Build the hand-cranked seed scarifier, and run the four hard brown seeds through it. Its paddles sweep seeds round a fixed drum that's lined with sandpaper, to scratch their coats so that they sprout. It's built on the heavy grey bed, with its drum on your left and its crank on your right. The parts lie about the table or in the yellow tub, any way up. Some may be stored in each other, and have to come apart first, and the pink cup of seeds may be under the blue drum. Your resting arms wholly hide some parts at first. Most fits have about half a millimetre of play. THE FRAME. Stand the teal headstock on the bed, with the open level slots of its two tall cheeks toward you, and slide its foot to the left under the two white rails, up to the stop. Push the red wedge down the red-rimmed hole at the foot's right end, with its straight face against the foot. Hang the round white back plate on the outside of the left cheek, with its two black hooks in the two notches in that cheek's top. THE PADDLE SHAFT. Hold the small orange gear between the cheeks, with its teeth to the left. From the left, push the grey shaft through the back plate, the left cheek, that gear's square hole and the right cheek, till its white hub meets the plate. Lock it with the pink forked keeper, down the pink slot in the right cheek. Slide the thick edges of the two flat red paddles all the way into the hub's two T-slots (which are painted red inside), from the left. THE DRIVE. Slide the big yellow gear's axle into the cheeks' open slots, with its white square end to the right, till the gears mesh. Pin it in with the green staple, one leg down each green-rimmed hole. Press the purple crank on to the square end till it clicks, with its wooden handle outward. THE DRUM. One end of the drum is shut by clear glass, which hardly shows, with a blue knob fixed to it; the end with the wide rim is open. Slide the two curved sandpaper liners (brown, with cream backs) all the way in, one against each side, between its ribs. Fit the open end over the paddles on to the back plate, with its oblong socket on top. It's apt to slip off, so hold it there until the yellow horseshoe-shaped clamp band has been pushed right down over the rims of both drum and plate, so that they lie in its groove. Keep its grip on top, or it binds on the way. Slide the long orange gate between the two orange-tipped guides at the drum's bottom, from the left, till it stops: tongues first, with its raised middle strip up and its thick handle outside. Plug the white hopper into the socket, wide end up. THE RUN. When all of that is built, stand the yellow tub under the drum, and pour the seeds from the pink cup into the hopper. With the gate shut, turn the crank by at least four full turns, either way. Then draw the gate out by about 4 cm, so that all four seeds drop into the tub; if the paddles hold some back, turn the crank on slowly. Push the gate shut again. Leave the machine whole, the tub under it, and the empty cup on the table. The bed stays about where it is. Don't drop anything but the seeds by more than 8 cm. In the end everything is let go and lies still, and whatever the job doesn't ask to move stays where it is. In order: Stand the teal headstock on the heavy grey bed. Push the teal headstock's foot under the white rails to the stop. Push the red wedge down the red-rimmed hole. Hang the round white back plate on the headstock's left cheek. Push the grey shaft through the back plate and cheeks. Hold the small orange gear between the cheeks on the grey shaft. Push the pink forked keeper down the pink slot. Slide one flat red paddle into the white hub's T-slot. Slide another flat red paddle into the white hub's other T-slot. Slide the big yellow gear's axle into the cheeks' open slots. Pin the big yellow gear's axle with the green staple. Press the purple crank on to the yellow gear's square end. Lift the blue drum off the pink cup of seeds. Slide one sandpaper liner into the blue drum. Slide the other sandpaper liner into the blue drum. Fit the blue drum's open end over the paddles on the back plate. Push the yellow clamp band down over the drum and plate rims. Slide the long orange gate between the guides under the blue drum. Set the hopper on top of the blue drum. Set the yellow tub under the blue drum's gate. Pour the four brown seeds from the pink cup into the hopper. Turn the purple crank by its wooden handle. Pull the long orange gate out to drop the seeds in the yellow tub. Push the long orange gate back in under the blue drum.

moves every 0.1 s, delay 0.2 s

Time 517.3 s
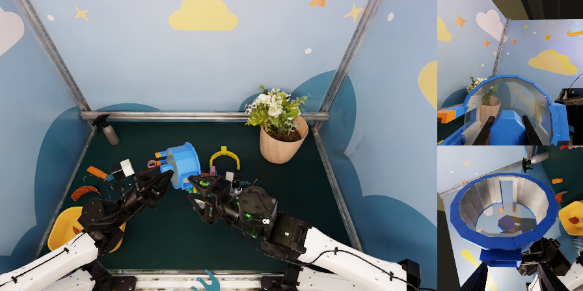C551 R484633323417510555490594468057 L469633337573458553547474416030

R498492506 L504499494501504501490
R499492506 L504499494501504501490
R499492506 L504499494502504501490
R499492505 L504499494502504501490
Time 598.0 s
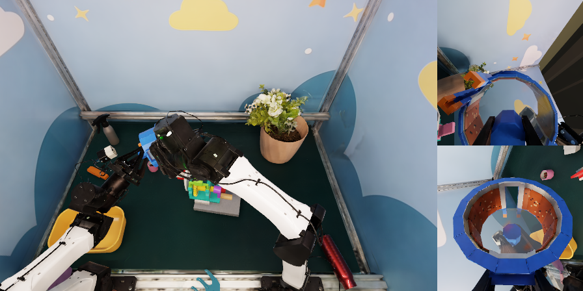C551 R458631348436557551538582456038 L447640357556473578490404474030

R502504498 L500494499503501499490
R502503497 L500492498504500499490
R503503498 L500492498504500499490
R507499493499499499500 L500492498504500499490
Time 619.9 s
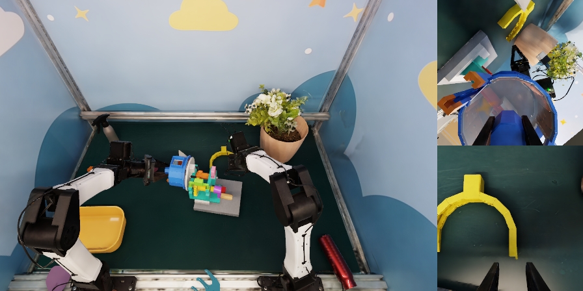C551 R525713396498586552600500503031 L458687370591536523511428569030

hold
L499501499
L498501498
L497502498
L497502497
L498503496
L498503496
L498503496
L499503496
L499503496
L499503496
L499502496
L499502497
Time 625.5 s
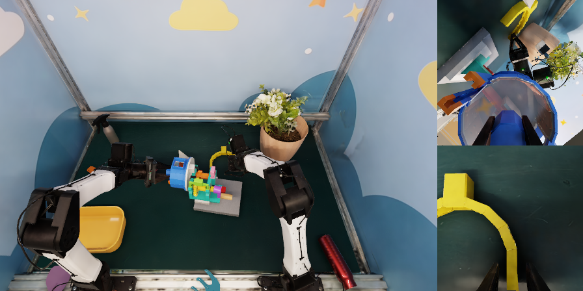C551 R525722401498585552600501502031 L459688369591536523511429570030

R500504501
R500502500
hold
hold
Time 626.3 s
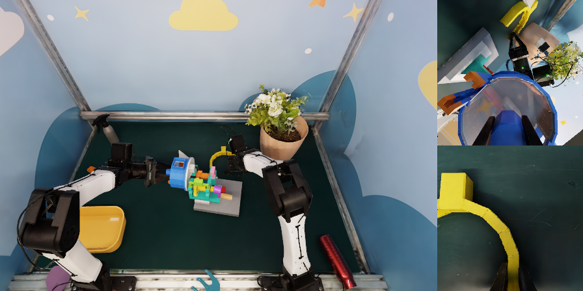C551 R524723402498586552600500503013 L459688369591536523511429570030

R500500500500500500491
R500500500500500500491
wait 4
R499490496
R497479493
R499469489
R500459484
R511459476500498500491
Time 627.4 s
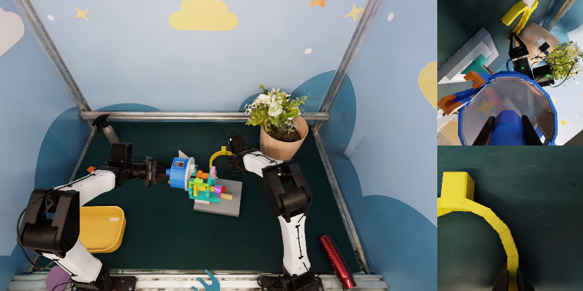C551 R525723402498586551600500503010 L459688369591536523511429570030

R520462471501497500491
R521474469500496500491
R526485466498496500491
R526489464498495500491
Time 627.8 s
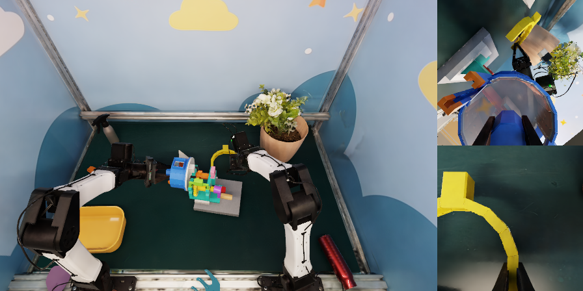C551 R526715398497586551600500504010 L459688369591536523511429570030

R522490466499494500491
R521485467501493501491
R521484468502492501491
R519486470502493502491
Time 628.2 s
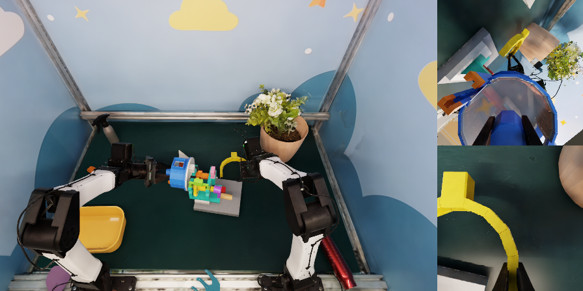C551 R537713386498588547600499507010 L459688369591536523511429570030

R520486470502493502491
R520487469503492502491
R517489470502493501491
R518489468503492501491
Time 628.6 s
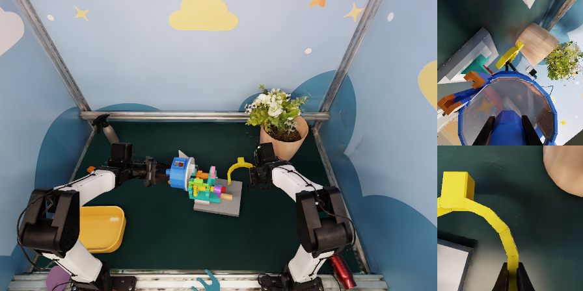C551 R545710377495588547599499512010 L459688369591536523511429570030

R519489467503492501491
R518492467502492501491
R518493466502492501491
R517496464501491502491
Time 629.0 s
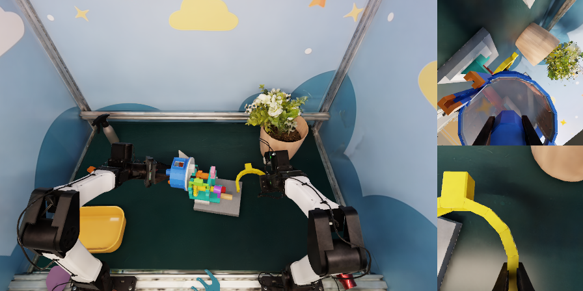C551 R554708368493587548599499516010 L459688369591536523511429570030

R514499464500492502491
R511505462500492502491
R507511460500492502491
R504513463500493502491
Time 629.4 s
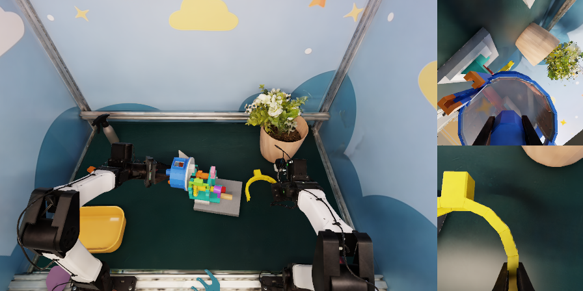C551 R562706359491586550598499519010 L459688369591536523511429570030

R501515468500494502491
R498514474501494502491
R497515476501495502491
R497512480502496502491
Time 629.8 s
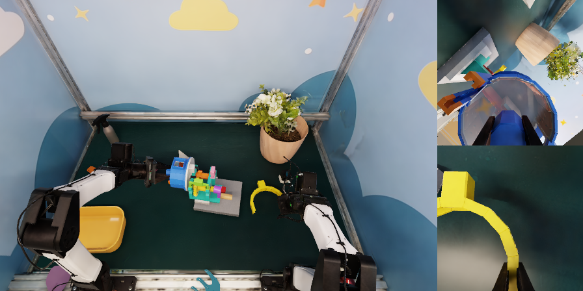C551 R566711349490587549597499523010 L459688369591536523511429570030

R496506488503497502491
R496505491503497502491
R496504492503497502491
R496505490503498502491
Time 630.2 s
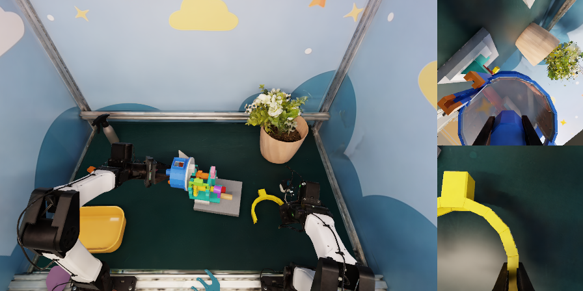C551 R567715343489587548597499524010 L459688369591536523511429570030

R495505490502498502491
R495505491502498502491
R496505491502498502491
R496505491502498502491
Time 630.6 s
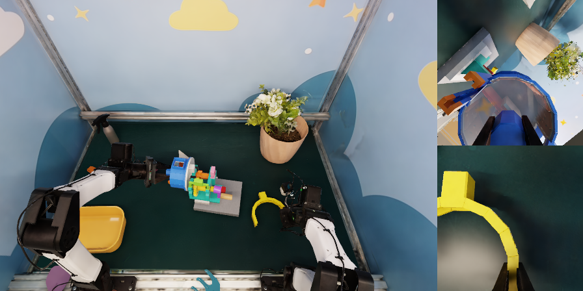C551 R567717341489587548597499525010 L459688369591536523511429570030

R495503493502498502491
R494501496502498502491
R494501497502498502491
R494500497502498502491
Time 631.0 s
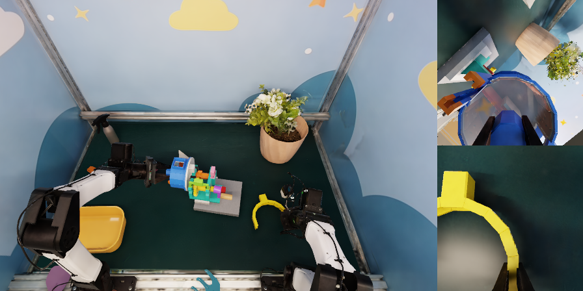C551 R567718339489587548597499525010 L459688369591536523511429570030

R494501497502498503491
R494501497502499503491
R495501497
R496500499
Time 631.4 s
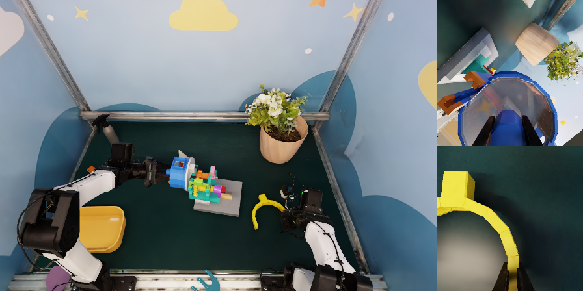C551 R567718339488587549597499525010 L459688369591536523511429570030

R498499500
hold
hold
hold
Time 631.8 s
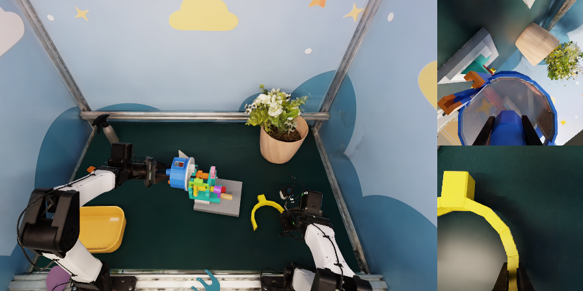C551 R566718339486586550596500526010 L459688369591536523511429570030

hold
R500503500500499500491
R500506500
R500507500
R500508500499498500491
R501509501
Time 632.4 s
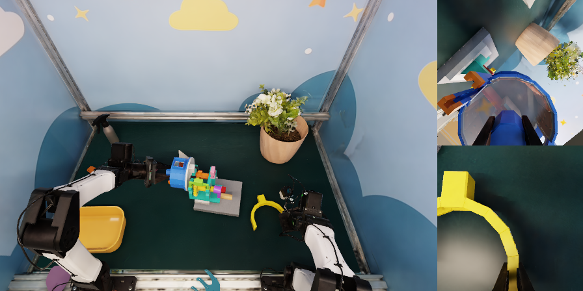C551 R566718339486585550596500527010 L459688369591536523511429570030

R501508501
R501509500500498500491
R501509500
R501508500
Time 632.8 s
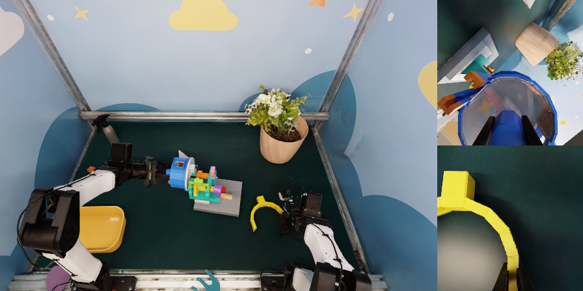C551 R566721339485586550596501527010 L459688369591536523511429570030

R501509501
R501509501
R501508501
R501505501
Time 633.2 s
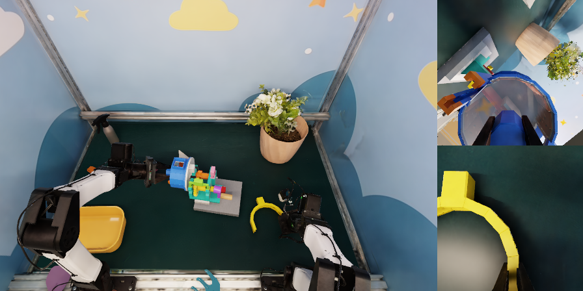C551 R566723339484585550596501528010 L459688369591536523511429570030

R501505499
R501505497
R501505497
R501505496497499499491
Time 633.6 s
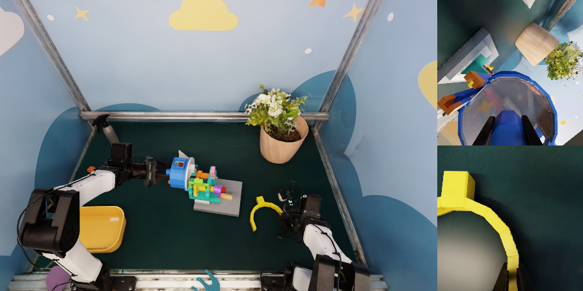C551 R566723340484584551596501528010 L459688369591536523511429570030

R500505496497499499491
R500500500500500500491
hold
hold
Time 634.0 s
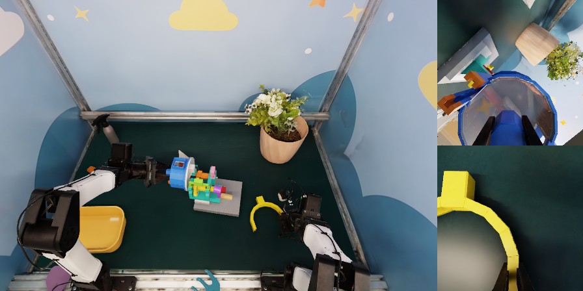C551 R566723340484584551596501529010 L459688369591536523511429570030

hold
R500500500500500500514
R500500500500500500514
R500500500500500500512
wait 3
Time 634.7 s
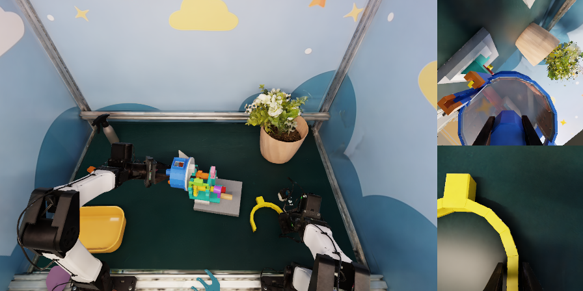C551 R566723340484584552596500529022 L459688369591536523511429570030

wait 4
R502490493
R504479487
R497471492493500501511
R488467500486498503511
R480472510479498503518
R478480511473501502513
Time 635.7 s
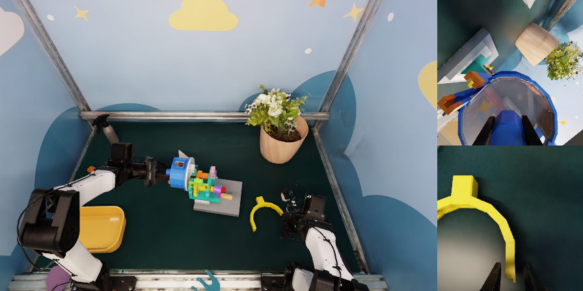C551 R566717339484584551596501528030 L459688369591536523511429570030

R479488509470503499508
R481488510471505496500
R482491509472505492500
R483494508472505490500
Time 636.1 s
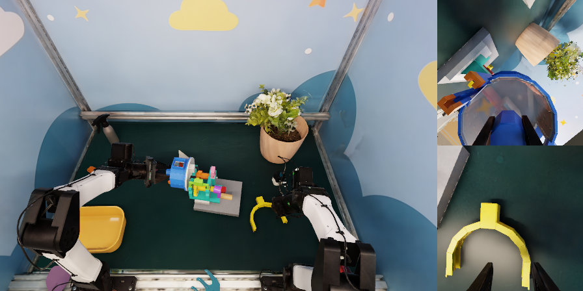C551 R559711346479592533594510532045 L459688369591536523511429570030

R484500508472504488500
R487503506474504487500
R492503499479503488500
R495501496482502489500
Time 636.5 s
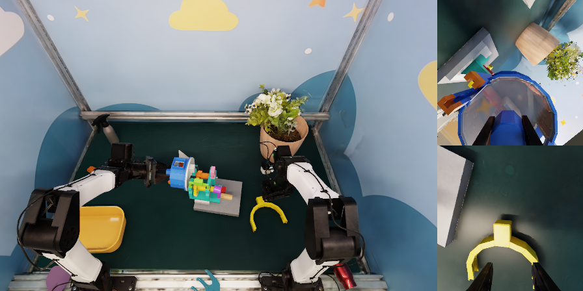C551 R551709355486599507595512528045 L459688369591536523511429570030

R497499496485502489500
R496500499486501489500
R496501498488500490500
R498500495489500491500
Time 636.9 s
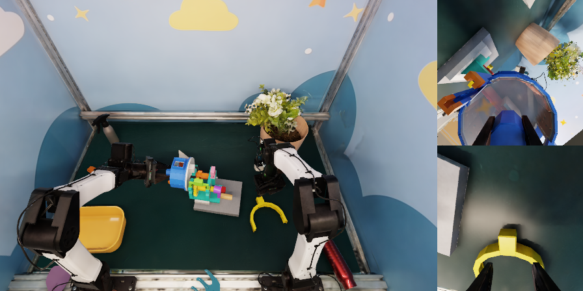C551 R547711358493599493596509525045 L459688369591536523511429570030

R500498495490500492500
R500498496491499492500
R499498498491499491500
R498499497491498491500
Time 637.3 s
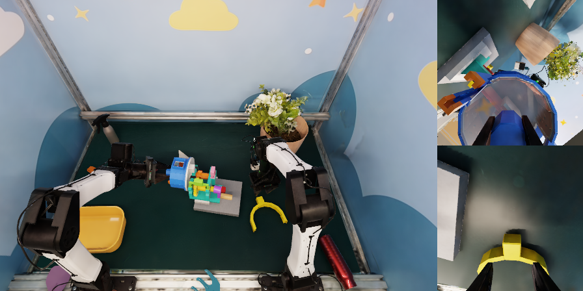C551 R545712360497599485597506524045 L459688369591536523511429570030

R500498495492499492500
R502498492494499494500
R504497491495500495500
R504496492495499495500
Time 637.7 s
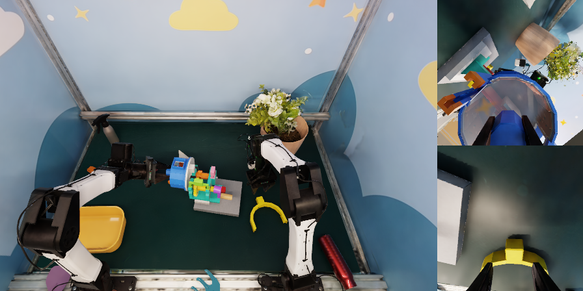C551 R543713362501598481597504525045 L459688369591536523511429570030

R504496492496499495500
R504497493496499495500
R503498494497499496500
R501499496497499498500
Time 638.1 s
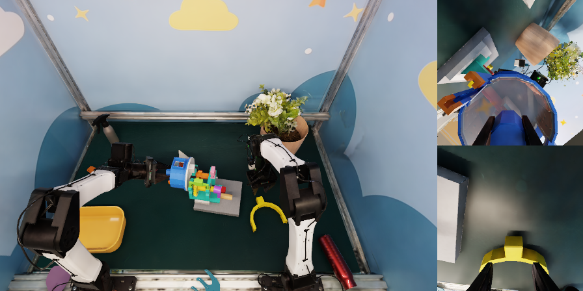C551 R544712361503598479597502525045 L459688369591536523511429570030

R501499497
hold
hold
hold
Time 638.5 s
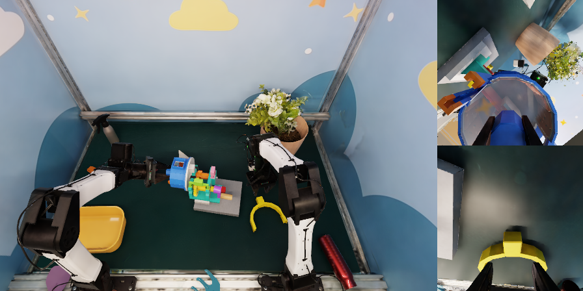C551 R544712360506597477597501526045 L459688369591536523511429570030

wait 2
R500509499
R501516496
R501517496
R502519496
R501517499
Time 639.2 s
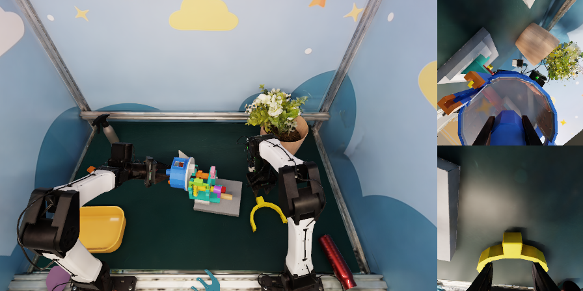C551 R545714359506597476597500526045 L459688369591536523511429570030

R501518498
R501517498
R501513500
R501512500
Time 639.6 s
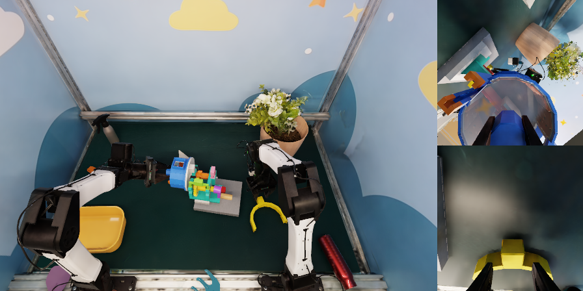C551 R545718357506597475597501526045 L459688369591536523511429570030

R501512499
R502514497
R502514497
R502512498
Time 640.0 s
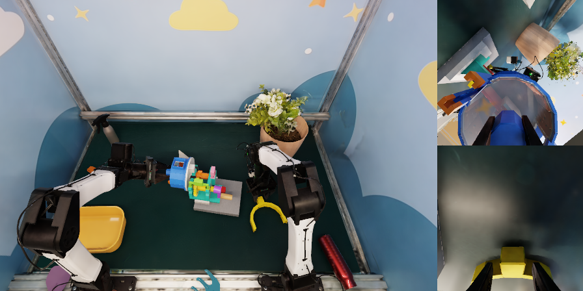C551 R545720357506597476597501526045 L459688369591536523511429570030

R502509499
R502507499
R502506499
R502506498
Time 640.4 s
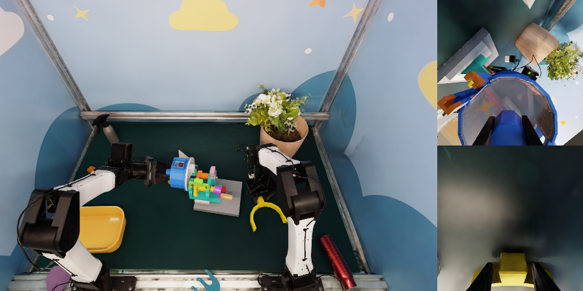C551 R545722357506597477597501526045 L459688369591536523511429570030

R502505498
R501503499
hold
hold
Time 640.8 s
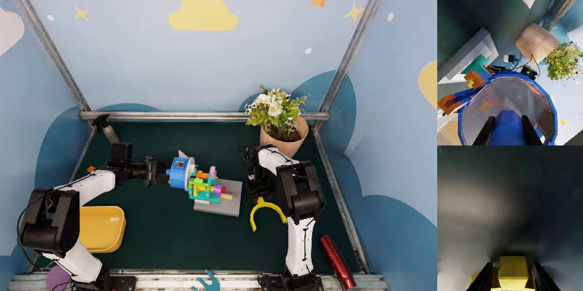C551 R545724356506597477597501526045 L459688369591536523511429570030

hold
hold
hold
R500500499500501499460
R500500499500501499460
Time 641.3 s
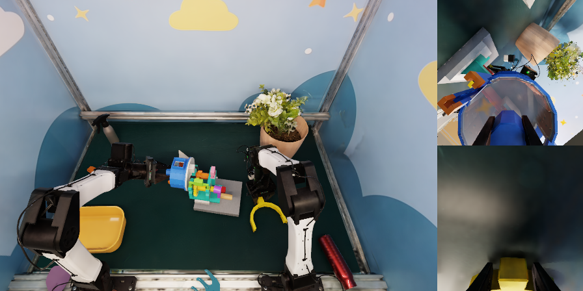C551 R545724357506597477596501526045 L459688369591536523511429570030

R500500499500501499474
R501500500500501500476
R501500500500501500476
R500500500500501500476
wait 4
R499489498
R498477497500499500490
R495461496502498503490
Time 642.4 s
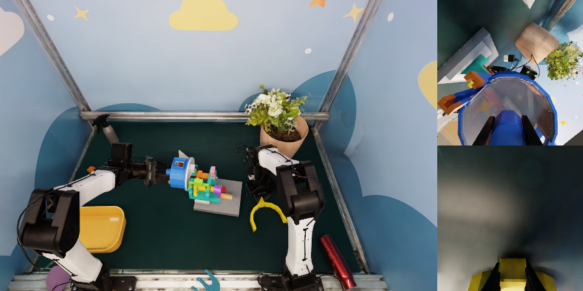C551 R545724356506597477597501526025 L459688369591536523511429570030

R492445497505498505490
R484431500511496511490
R476424500515494516490
R471424498516492520490
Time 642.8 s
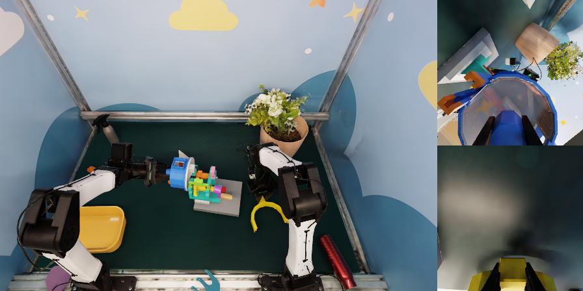C551 R545717355505597477597501525025 L459688369591536523511429570030

R468427497516490521490
R468430497516489521490
R467430497517488521490
R467430497518487522490
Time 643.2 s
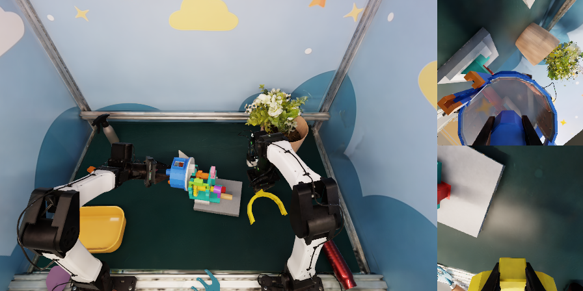C551 R539697356491599492595511530025 L459688369591536523511429570030

R466428498519487522490
R467427498520486522490
R466427497520486521490
R466428496520485521490
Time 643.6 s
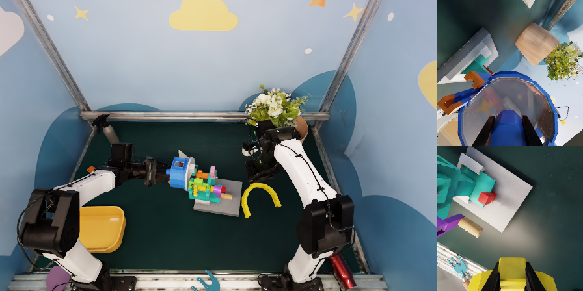C551 R533682356476597504590521539025 L459688369591536523511429570030

R466428496521484521490
R465431497522483520490
R464434497523483520490
R461439498523483520490
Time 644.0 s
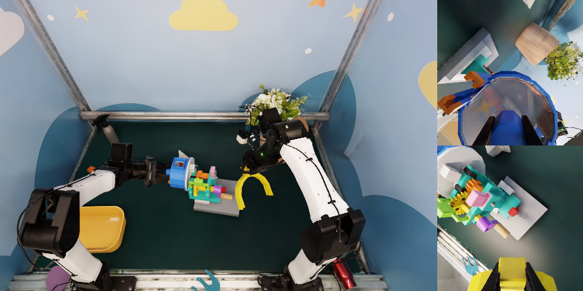C551 R524663356457589517580529553025 L459688369591536523511429570030

R460441501524483520490
R457444505526483521490
R454447508528482521490
R452450509529482522490
